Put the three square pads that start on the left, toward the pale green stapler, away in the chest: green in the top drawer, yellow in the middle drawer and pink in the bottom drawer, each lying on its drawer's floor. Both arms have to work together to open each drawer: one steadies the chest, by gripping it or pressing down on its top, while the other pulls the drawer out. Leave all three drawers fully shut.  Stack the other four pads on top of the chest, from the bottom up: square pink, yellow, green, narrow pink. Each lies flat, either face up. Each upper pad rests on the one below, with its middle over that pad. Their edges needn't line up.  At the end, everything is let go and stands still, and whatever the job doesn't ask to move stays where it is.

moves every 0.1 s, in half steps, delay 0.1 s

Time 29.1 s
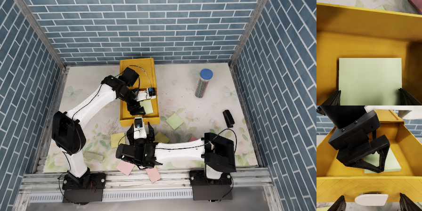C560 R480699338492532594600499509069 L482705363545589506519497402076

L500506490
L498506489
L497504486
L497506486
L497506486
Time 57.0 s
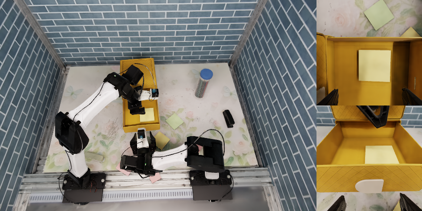C560 R482718334492531595600499509069 L480701363536593510512506401084

R471490550501490503500 L369450476503460473500
R469490585501490503500 L364466476505462472500
R473494607499490502500 L370478478507466471500
R473500615498488499500 L374492480507468471500
R475502616498488499500 L376498479509470472500
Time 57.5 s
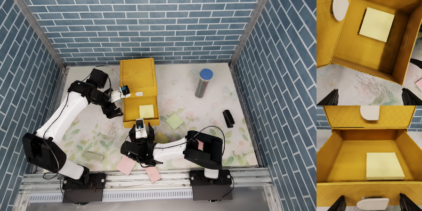C560 R480716347492531595600498509069 L450697358541589520542501409084

R472500616499488502500 L390498484510474478500
R467492617499490504500 L404496486510476482500
R467486606502490508500 L450490492511490488500
R471486594502492508500 L485486494511500491500
R475486565502492508500 L507482497512508493500
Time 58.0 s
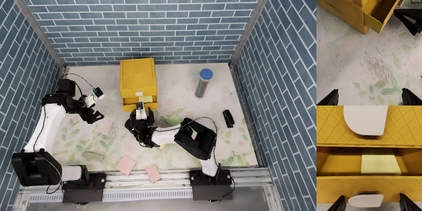C560 R480719371494533594600495508069 L428701356543585530562496422084

R476486549502492508500 L511480498509508494500
R480486537502492508500 L509482497509506494500
R481486535503494509500 L509482497508506496500
R482486527503494509500 L507484497507506497500
R483486518503496509500 L504490498504504498500
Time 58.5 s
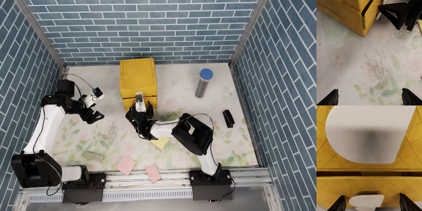C560 R479719379494534594600495508069 L429699355545583531560497420084

R485486512503494509500 L500496500
R484486509503494509500
R486486507504496508500
R487486508503496509500
R487488508504496508500
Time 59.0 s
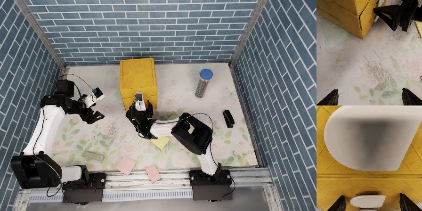C560 R478719380493534594600495509069 L429699355547583532559498419084

R491490506503498507500
R495494504
R497496501
hold
hold
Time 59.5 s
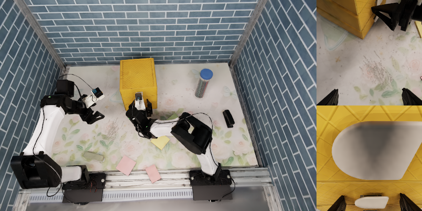C560 R477718381491532594600498510069 L429699355547583531559498419084

R510498475498504499500
R521496451497508498500
R558498414491520496500
R592498381486532495500
R629496373485542497500
R658506377485548497500
R682524388482554495500
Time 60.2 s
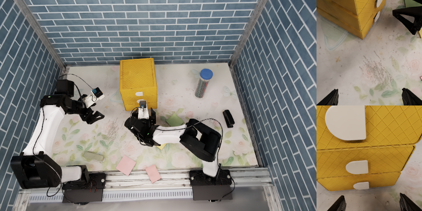C560 R485717365500538592600501500069 L429698355547583532559498419084

R693534394480554494500
R692536398480554494500
R694534402482552495500
R692532405483550496524
R688532405482548498524
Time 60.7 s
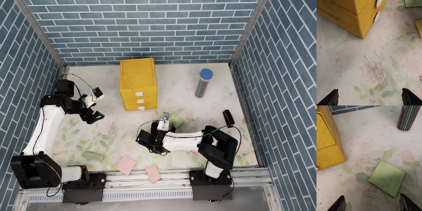C560 R513723348524551583595504470074 L429698355547583532559498419084

R684534407481546497513
R680534409481546497500
R666530422483538493500
R650522432486532493500
R608510455490522491500
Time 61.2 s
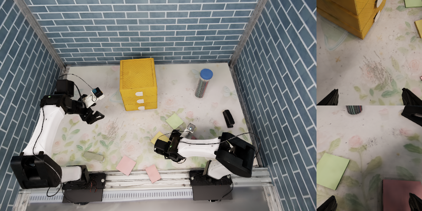C560 R541730334540561568584505447092 L429698355547583532559498419084

R572502469493512488500
R546498478496506485500
R542498480495502482500
R544496481495502482500
R544496481496500481500
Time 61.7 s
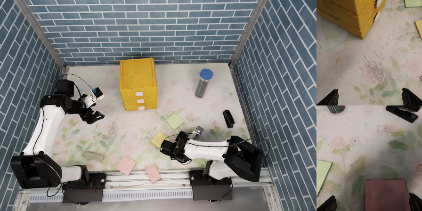C560 R547731331542564564580507441092 L429698355547583532559498419084

R537494484497500483500
R527492489497500486500
R518492495500500490500
R511494498500500493500
R506496502
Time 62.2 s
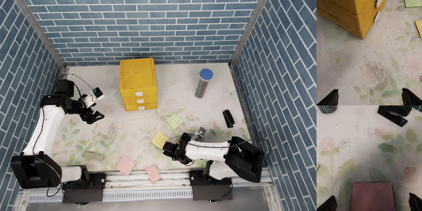C560 R552731329547563562580500439092 L429698355547583532559498419084

R502496504
R501498503
hold
hold
hold
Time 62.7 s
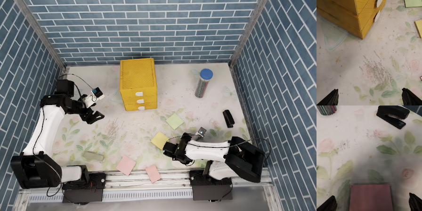C560 R552731329548562562580499440092 L429698355547583532559498419084

R504522508
R511538512500496500500
R509544516
R499542516
R486536517503494507500
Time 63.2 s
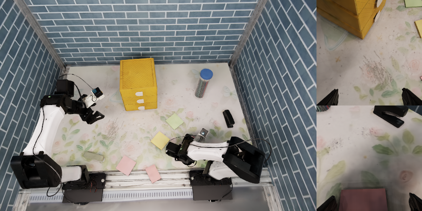C560 R556735329549561562580497440092 L429698355547583532559498419084

R487534515502496504500
R488526514
R488522511
R489522509
R491524506
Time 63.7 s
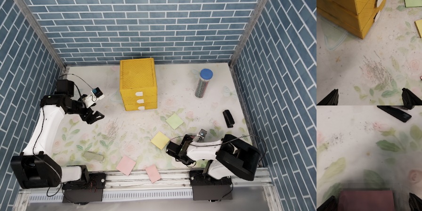C560 R556740331548561563581498441092 L429698355547583532559498419084

R493524507
R491520506
R491514506
R492510504
R494506506
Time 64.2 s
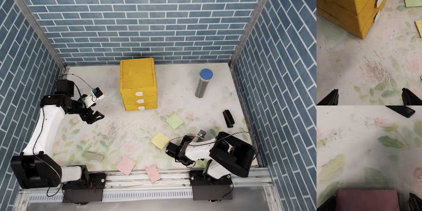C560 R555743331547561563581498441092 L429698355547583532559498419084

R495506504
R496506502
R498506503
R498504503
hold
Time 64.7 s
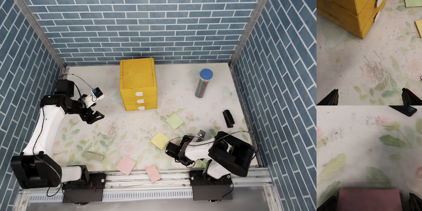C560 R555744331547561564581499441092 L429698355547583532559498419084

hold
hold
hold
hold
R501500498500500500460
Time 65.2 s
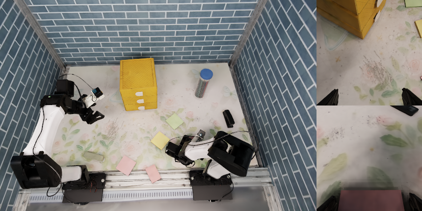C560 R555744332547561564581499441092 L429698355547583532559498419084

R501500498500500500460
R501500498500500500460
R500500500500500500460
R500500500500500500460
hold
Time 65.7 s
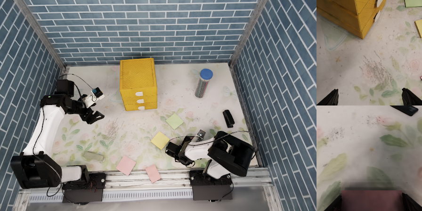C560 R555744332547561564581499441075 L429698355547583532559498419084

R509476494496500495490
R521452487493500488490
R514428490493496488490
R504418498492494490490
R481400514494484491490
R466386525492474490490
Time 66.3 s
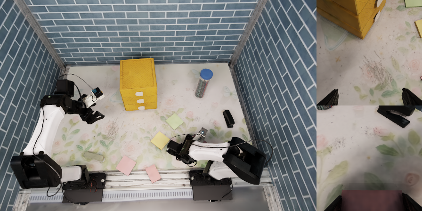C560 R555735331547561564582497443075 L429698355547583532559498419084

R442376543496466492490
R427372554497460493490
R417376562497458493490
R408378568498456496490
R401382571498456499490
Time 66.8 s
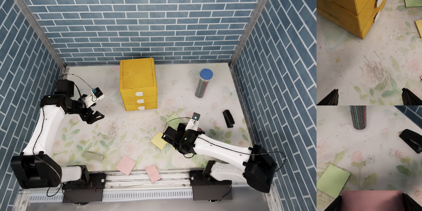C560 R543711341534561572591497460075 L429698355547583532559498419084

R393390573497454501490
R386396575496452502490
R382396578498452506490
R379398582500450507490
R376398583500450510490
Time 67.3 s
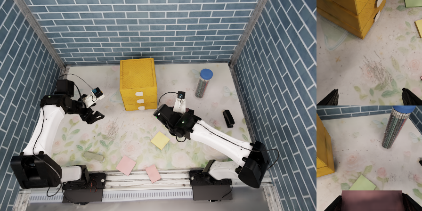C560 R525691355518562577598493482075 L429698355547583532559498419084

R373404588500448510490
R370406593500448510490
R368418599500448510490
R366426602502448511490
R368444606502448511490
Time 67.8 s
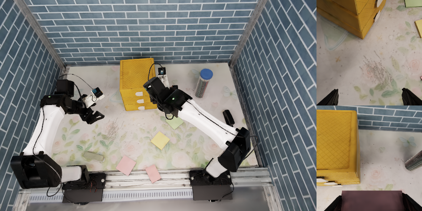C560 R505677374499564577599493507075 L429698355547583532559498419084

R368454609502446511490
R371470613502448511490
R371480613503450514490
R392502596503458514490
R415518580504468512490
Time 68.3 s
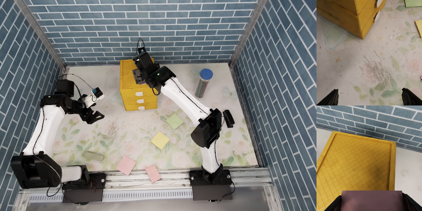C560 R484675398480565573595495531075 L429698355547583532559498419084

R445508542504476512490
R458482522507482514490
R467458509510486517490
R470450509512490518490
R472450510512490518490
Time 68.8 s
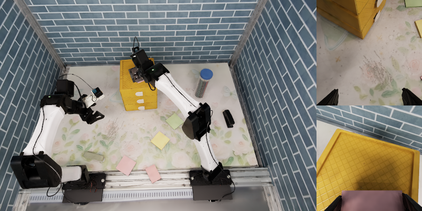C560 R479683405476569568592494539075 L429698355547583532559498419084

R472450510512492518490
R476456510512492515490
R483470508508496510490
R491484503506498506490
R496494502
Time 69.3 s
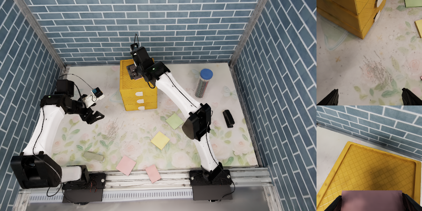C560 R476677406468564570591499542075 L429698355547583532559498419084

hold
R501508498
R504510498
R502510497
R502506497
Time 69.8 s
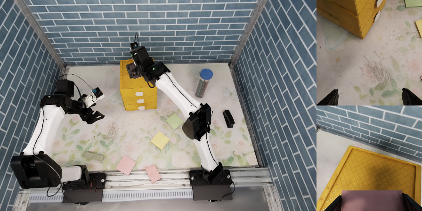C560 R475677406468562571591499542075 L429698355547583532559498419084

hold
hold
hold
hold
hold
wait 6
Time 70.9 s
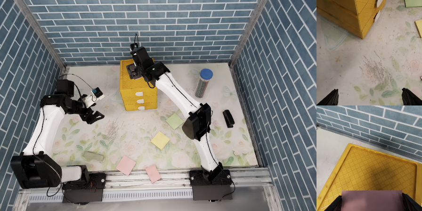C560 R475678406468563571591499542075 L429698355547583532559498419084

hold
R504514501
R507526500
R507530500
R504512505504500505490
R499492509509500508490
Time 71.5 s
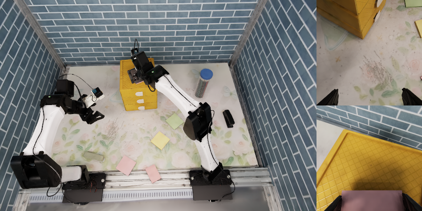C560 R476686405470567568591497542075 L429698355547583532559498419084

R499482509510500509490
R500480507509500508490
R500484507507500507490
R501490506507500507490
R502492504506500506490
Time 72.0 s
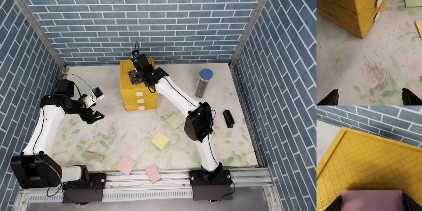C560 R476688405470566569591498542075 L429698355547583532559498419084

R502494504504500505490
R502496504
R502496504
R503496502
R503496502
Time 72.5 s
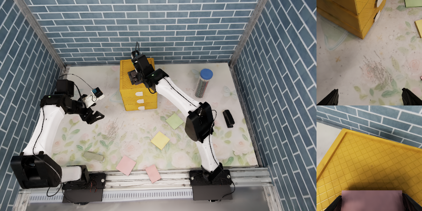C560 R476688406469564570591499542075 L429698355547583532559498419084

R506496502
R504496501
R504496501
R504496501
R504496501
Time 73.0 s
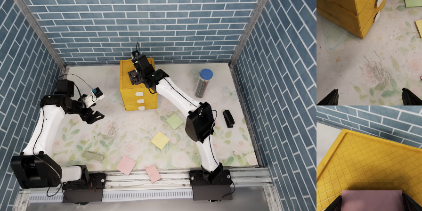C560 R476688406468564570591499542075 L429698355547583532559498419084

R502496501
hold
hold
hold
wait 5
R500496500502500501519
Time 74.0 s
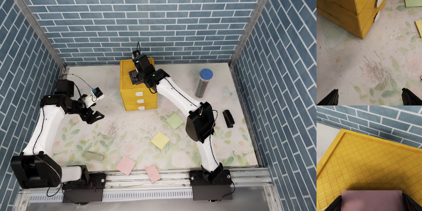C560 R476688406468564570591499542075 L429698355547583532559498419084

R500496500502500501519
R498498499502500501518
R498500499
R506488492495500497500
R512478482491500492500
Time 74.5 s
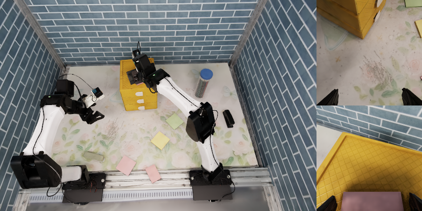C560 R476687406468563571591500542092 L429698355547583532559498419084

R511448481493500493500
R507432486497500498500
R510434468501496498500
R514452447499494497500
R529486404497490493500
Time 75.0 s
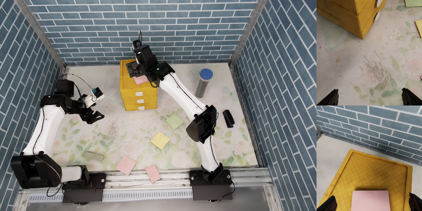C560 R478670404466559573591501542092 L429698355547583532559498419084

R534492368499486494500
R537512349501484496500
R531518357504482501500
R529552375504482501500
R527578388501480498500
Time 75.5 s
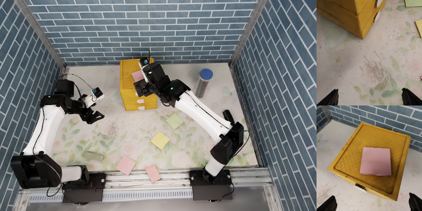C560 R488671376461561568587500550092 L429698355547583532559498419084

R524602400500478500500
R521610408500476500500
R519614414502476501500
R516614419502474504500
R513616424502474504500
